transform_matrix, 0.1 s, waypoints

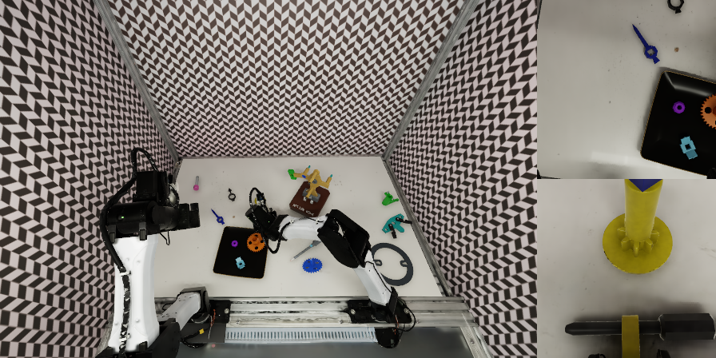R 366 99 24, 72 17 -68, 24 -97 1, 29. L 197 328 306, 47 6 -88, 15 -99 1, 92. Camera -120 56 881, 63 1 -78, 0 -100 -2
right matrix: 0.656 0.242 0.715 0.366 0.169 -0.970 0.174 0.099 0.736 0.007 -0.677 0.024; gripper: 0.029
left matrix: 0.869 0.152 0.471 0.197 0.139 -0.988 0.062 0.328 0.475 0.012 -0.880 0.306; gripper: 0.092

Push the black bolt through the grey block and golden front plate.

right matrix: 0.646 0.253 0.720 0.371 0.177 -0.967 0.182 0.099 0.742 0.010 -0.670 0.016; gripper: 0.028
left matrix: 0.868 0.147 0.474 0.198 0.136 -0.989 0.059 0.328 0.477 0.013 -0.879 0.306
